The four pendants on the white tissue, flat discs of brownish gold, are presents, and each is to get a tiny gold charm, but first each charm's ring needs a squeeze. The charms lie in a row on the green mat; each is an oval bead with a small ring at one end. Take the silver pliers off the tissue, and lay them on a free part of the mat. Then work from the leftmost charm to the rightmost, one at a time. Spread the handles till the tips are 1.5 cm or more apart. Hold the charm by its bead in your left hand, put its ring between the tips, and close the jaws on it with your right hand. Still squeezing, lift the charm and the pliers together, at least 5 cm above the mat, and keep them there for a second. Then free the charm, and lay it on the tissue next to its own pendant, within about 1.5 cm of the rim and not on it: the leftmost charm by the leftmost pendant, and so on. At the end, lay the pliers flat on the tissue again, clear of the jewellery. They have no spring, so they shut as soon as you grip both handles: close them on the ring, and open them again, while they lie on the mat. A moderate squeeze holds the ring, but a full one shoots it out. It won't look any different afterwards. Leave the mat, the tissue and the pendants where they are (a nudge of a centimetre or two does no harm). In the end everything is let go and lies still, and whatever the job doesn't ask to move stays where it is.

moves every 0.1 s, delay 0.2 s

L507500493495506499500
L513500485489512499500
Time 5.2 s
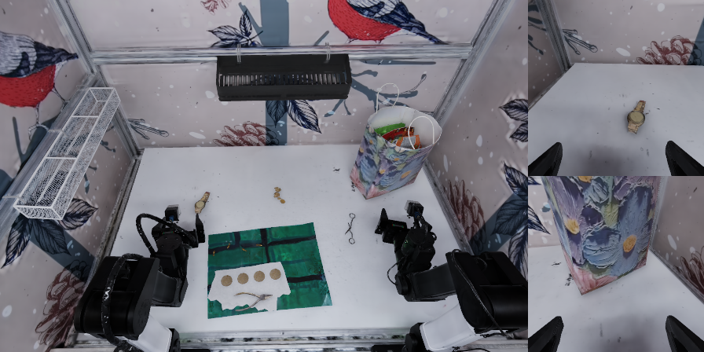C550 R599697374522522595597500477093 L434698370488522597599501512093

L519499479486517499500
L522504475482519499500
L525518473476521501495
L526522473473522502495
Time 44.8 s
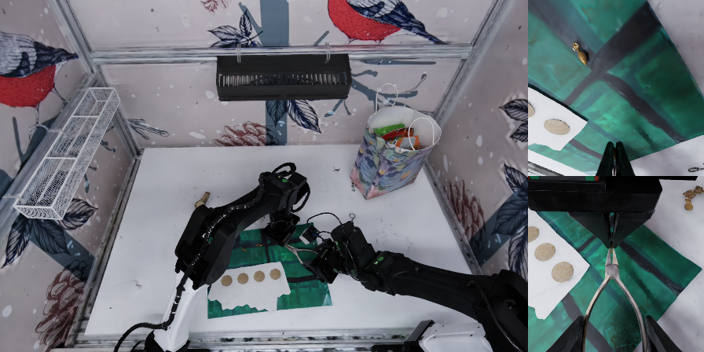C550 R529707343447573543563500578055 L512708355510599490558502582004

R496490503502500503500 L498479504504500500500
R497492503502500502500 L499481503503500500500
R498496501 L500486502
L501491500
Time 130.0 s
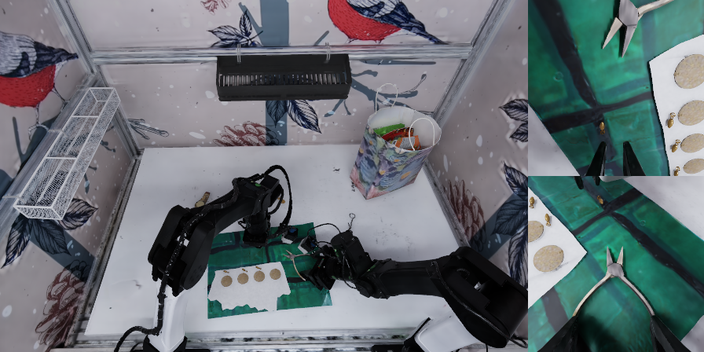C550 R529720343441571540556500583064 L491712360503600494486495401016

L502499508504498503500
L502497506504499502500
L502496505504499501500
L503496504504499501500
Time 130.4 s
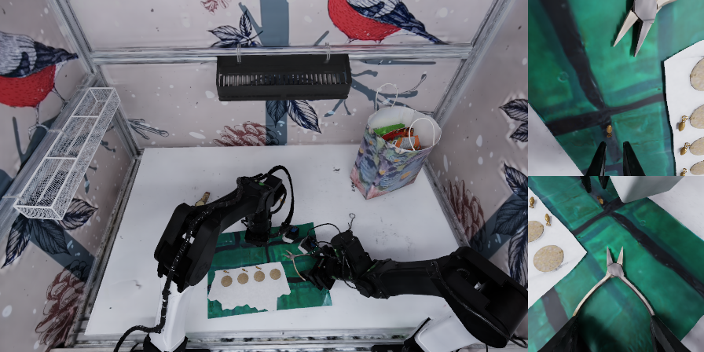C550 R529720343441571540556500583064 L491713361500600495487495401016

L503496504503499501500
L503496504503499500500
L503496504503499500500
L502497503
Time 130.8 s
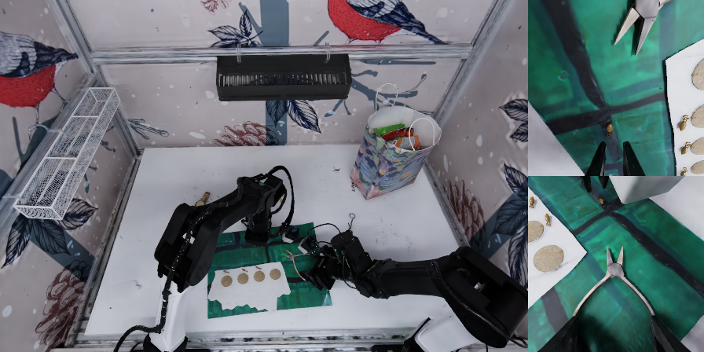C550 R529720343441571540556500583064 L492713361499600496487496401016

L502498503
L502498503
L502498503
L502498503
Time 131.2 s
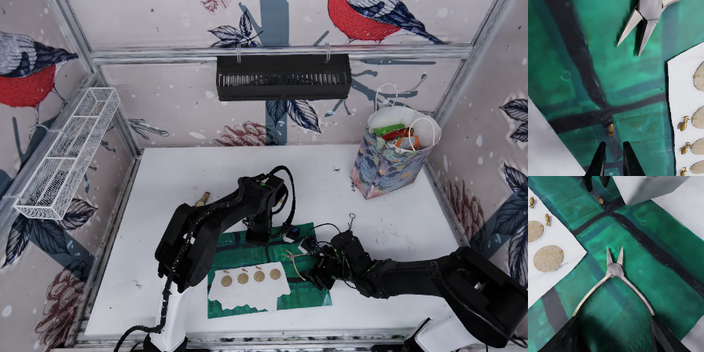C550 R529720343441571540556500583064 L492713362498600497488496401016

L501498502
L501498501
hold
hold
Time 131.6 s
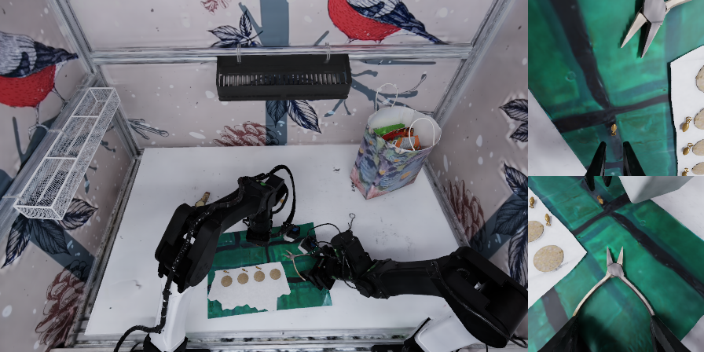C550 R529720343441571540556500583064 L492713362499600497488497401016

L501504499
L501509498500502500500
L501510498
L499513496
L497516494
L496517493497502501500
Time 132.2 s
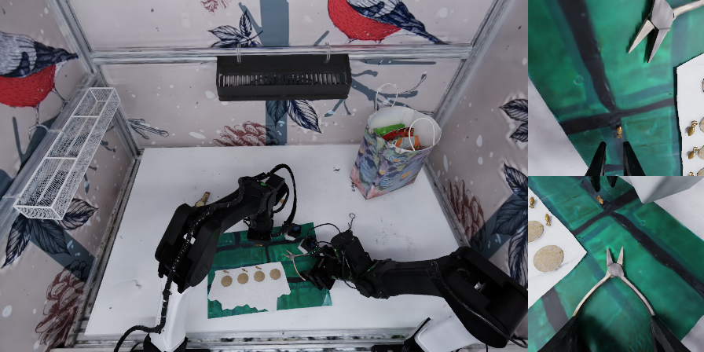C550 R529720343441571540556500583065 L493713363501600500487500401016

L496517493497502502500
L496517494497502502500
L496517493497502502500
L496518492497502502500
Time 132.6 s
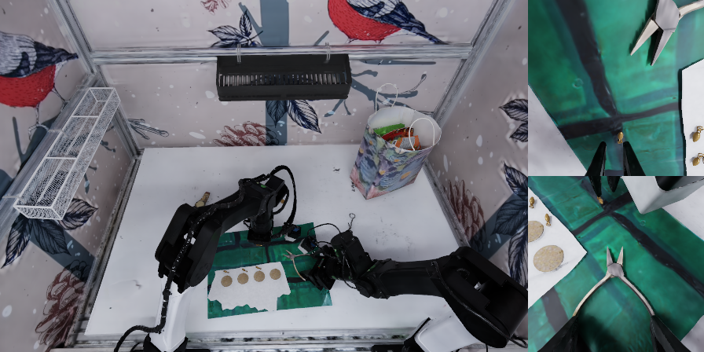C550 R529720343441571540556500583065 L493714364501600501487501401016

L495518492496502502500
L496517493496501502500
L496515493496501502500
L495514492496501502500
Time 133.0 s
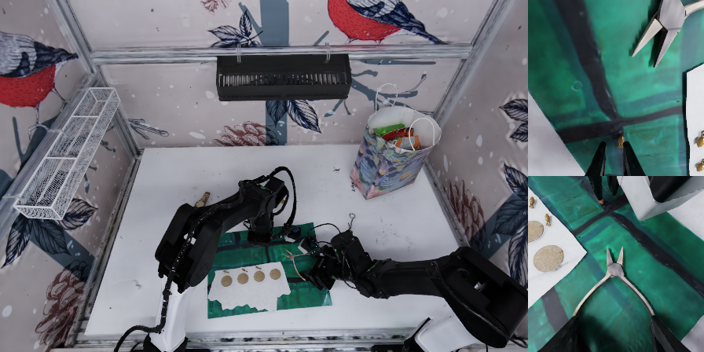C550 R529720343441571540556500583065 L493716364501600501487501401016

L495513492496502502500
L495513492496502502500
L495513492496501503500
L496512492496501502500
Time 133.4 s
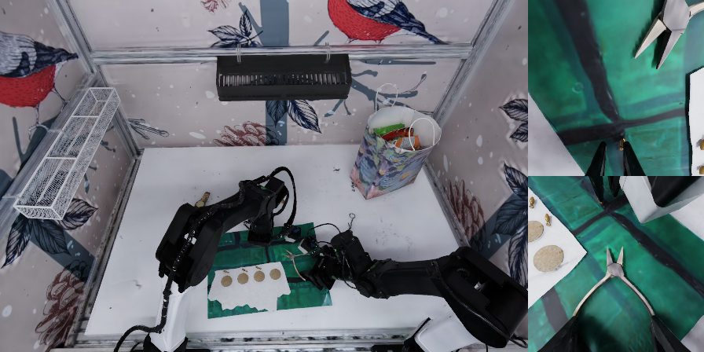C550 R529720343441571540556500583065 L493716364501600501487501401016

L497508495497501501500
L499503497
L500501498
L500501498
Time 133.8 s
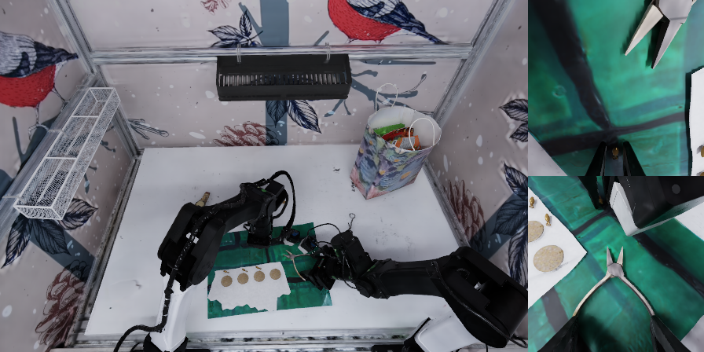C550 R529720343441571540556500583065 L492719362499600498487498401016

L500501499499501500493
L500501499499500500493
L500501499499500500492
L500501500
L500499500
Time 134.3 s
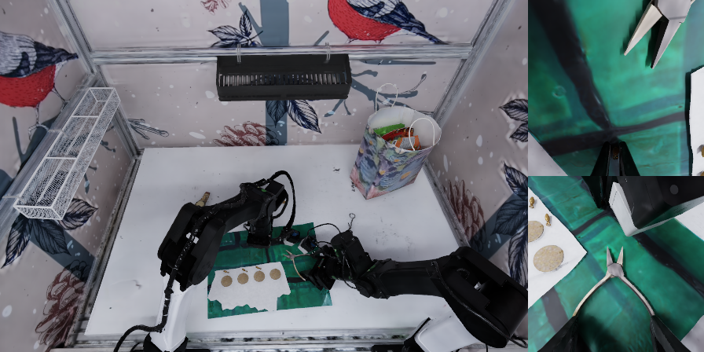C550 R529720343441571540556500583065 L492719362499600498486498401007

L500497500
L501487499499494500500
L503478499499488500500
L506471499500482500500
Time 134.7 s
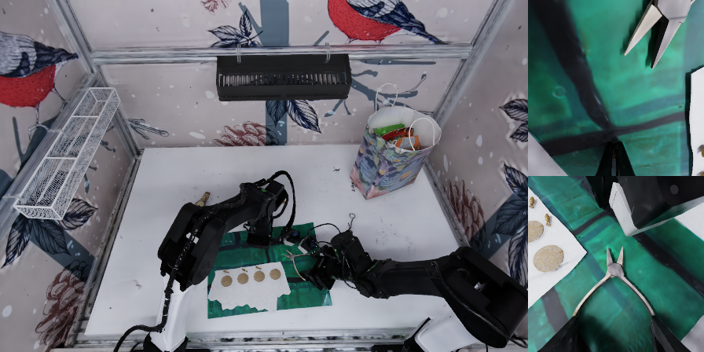C550 R529720343441571540556500583065 L492718362499600498487497401004

L509467501501477499500
L508473499501474500500
L506479499501471500500
L504485499501470500500
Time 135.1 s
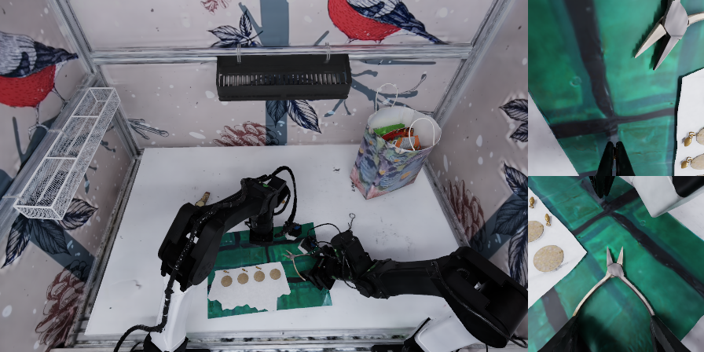C550 R529720343441571540556500583065 L494713362499600497503497400004

L504487500501469500500
L505488502502469500500
L506488503502469500500
L506490503502469500500
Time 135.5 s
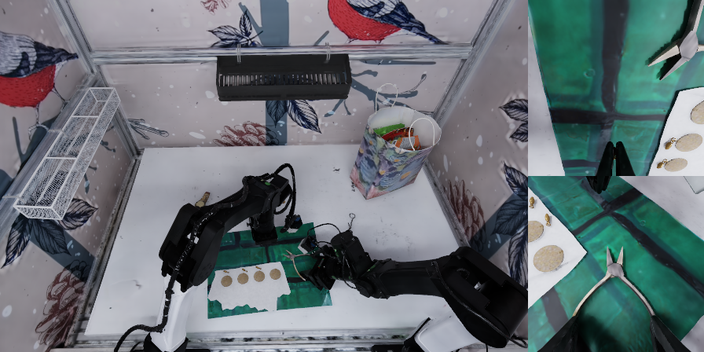C550 R529720343441571540556500583065 L494712360498600496533497406004

L506492502502469500500
L506493502501468500500
L507493502501468500500
L507493503501468500500
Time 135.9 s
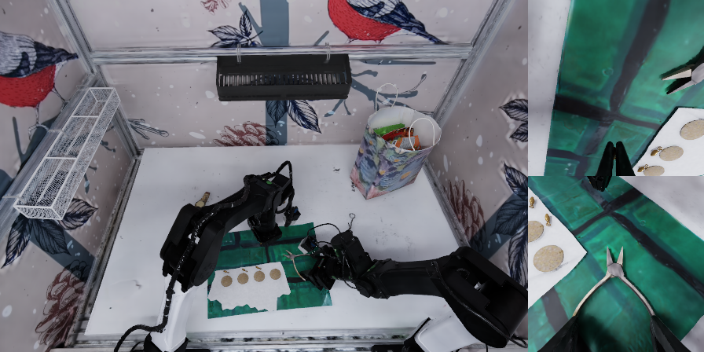C550 R529720343441571540556500583065 L495711360499600495558497418004

L507493503502469500500
L507493502502469500500
L507493502502469500500
L507493503501468500500
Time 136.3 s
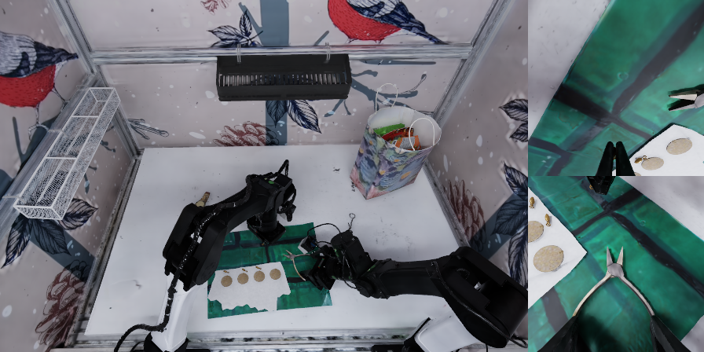C550 R529720343441571540556500583065 L496711359499600495578498437004

L507493503501468500500
L507493503501468500500
L507493502501469500500
R500494500500500500493 L507494502501469500500
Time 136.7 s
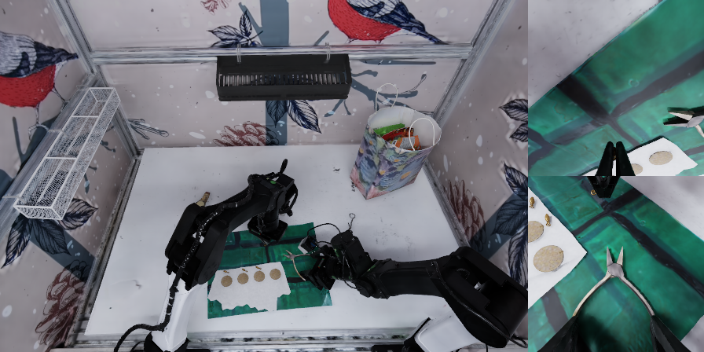C550 R529720343441571540556500583065 L498712358500600494592498462004

R500488500500500500493 L507494503501469500500
R500482499500500500495 L506494503501468501500
R501477499 L506493503502468501500
R501481499 L506493503502468501500
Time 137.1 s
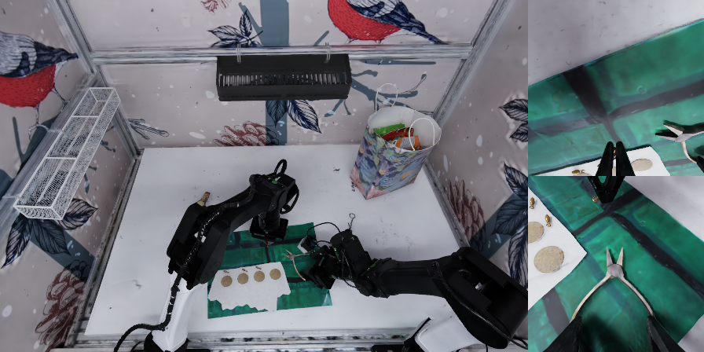C550 R528718344441571539556500583058 L500712358501600493599498485004

R502487498 L506493502502469500500
R503494496 L507494503501469500500
R503497496 L507494504501469500500
R502498498499501499517 L507495504502469500500
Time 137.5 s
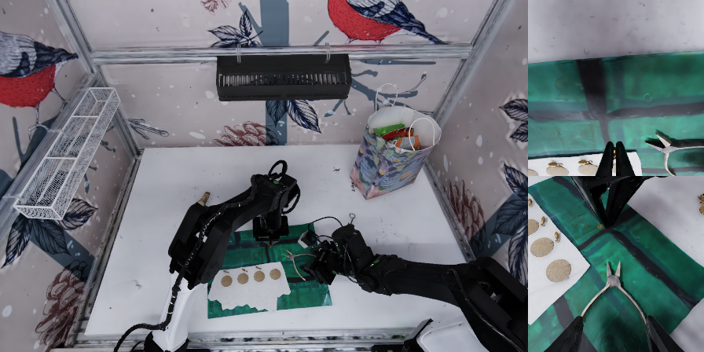C550 R528713344441571540556500583058 L501712357502600493599499517004

R501498499500502500517 L506495503502469500500
R500498500501503500528 L506495503502468500500
R500499500501504500519 L506495504502468500500
R500505500501504501510 L506496503502468500500
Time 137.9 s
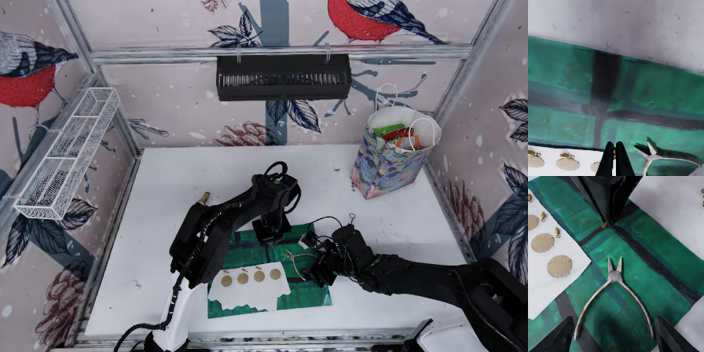C550 R529713343442571539557501582082 L503712357503600493592500540004

R501510501501503501500 L505496503502469500500
R502515500 L505497502502469500500
R503520498 L504498502501469500500
R503516498 L506502500501474500500
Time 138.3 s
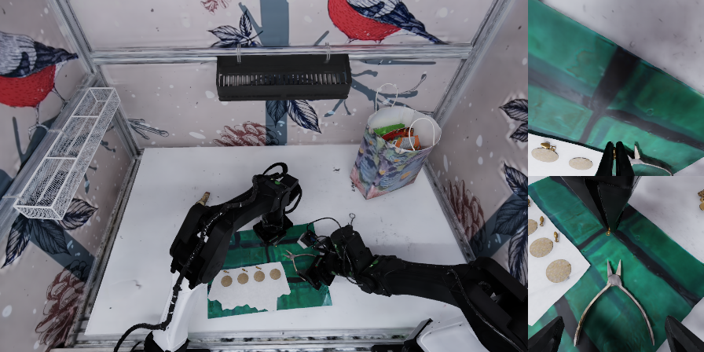C550 R528715344442571540558501582092 L505713358505600494575500567004

R502511499 L507503499502480500500
R502508500 L507505498502486501500
R503507499 L506505499502489501500
R503507498 L505505501502491501500
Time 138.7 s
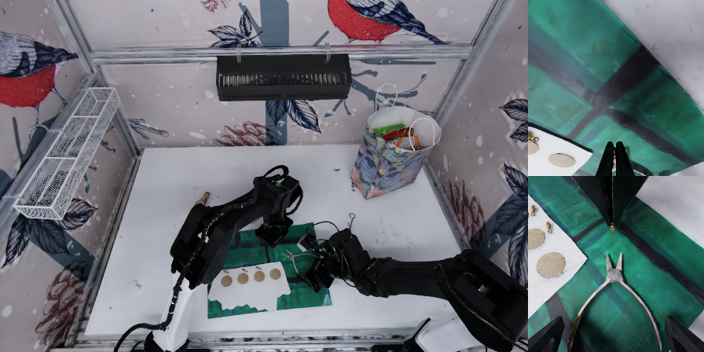C550 R528718344442570541558501582092 L507714357506600495563500578004

R504507497 L503507500501492501500
R504507497 L503509499501493501500
R505508496 L502507499501494501500
R505508496 L502504500502495501500
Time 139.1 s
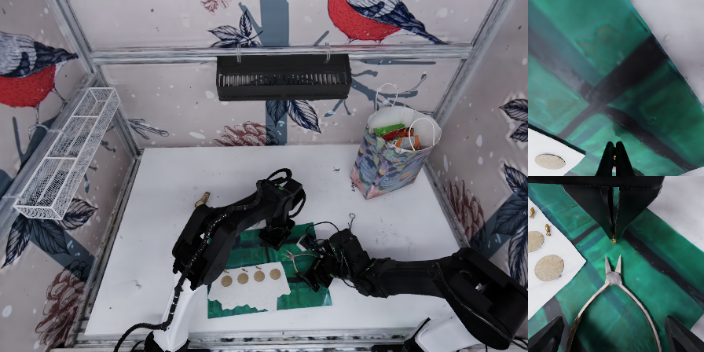C550 R527718344441570541558500582092 L509716357507600496558500582004

R504507496 L501501501502496501500
R502504498 L500499501501497501500
R502504498
R502504498
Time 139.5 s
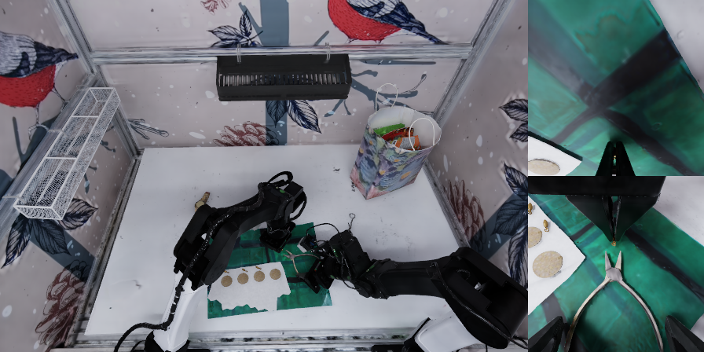C550 R528719344442570542558500581092 L509718356507600496556499583004

R501503498
hold
hold
hold
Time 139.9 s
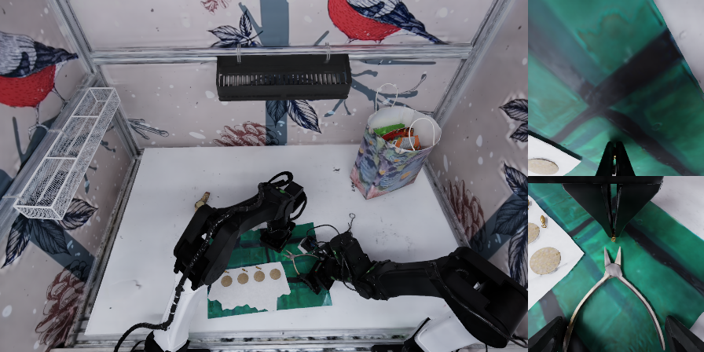C550 R528720343443571542559500581092 L509718356507600496554500584004

hold
hold
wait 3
L500499502
L500499502
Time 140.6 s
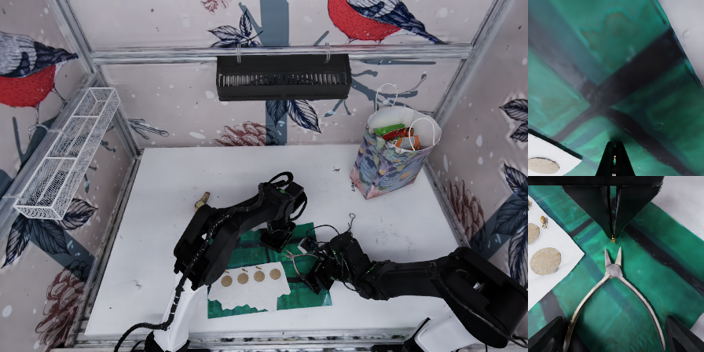C550 R528720343443571542559500581092 L509718356507600496554500584004

L501499502
hold
hold
hold
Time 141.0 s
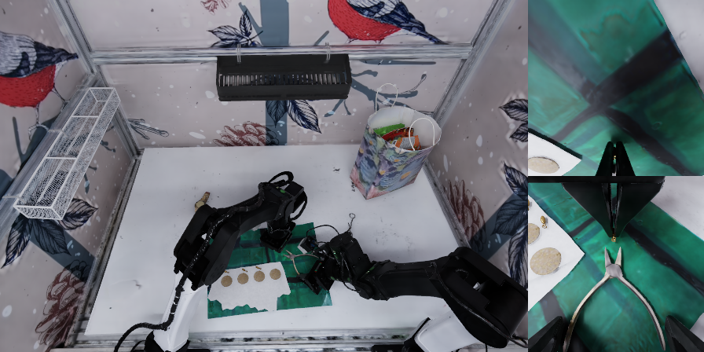C550 R528720343443571542559500581092 L510717357507600496554499584004

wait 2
L499501498
L499501497499499499500
L500502496
L502503494
L503504494
L504504493
L502505494
L501505496
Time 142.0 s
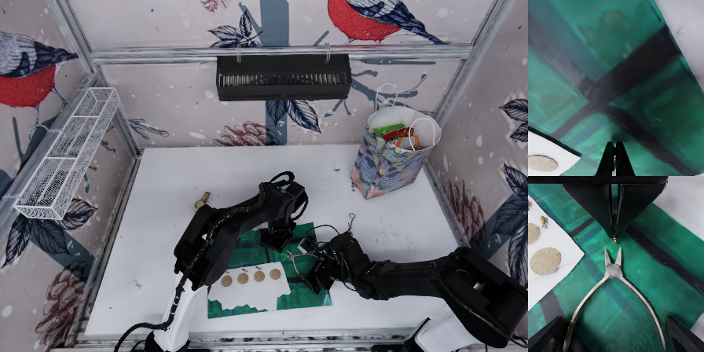C550 R528720343443571542559500581092 L510717356507600496554499584004

L500505497
L500504498
R500501500500500500493 L500504497
R500500500500500500493 L500504497
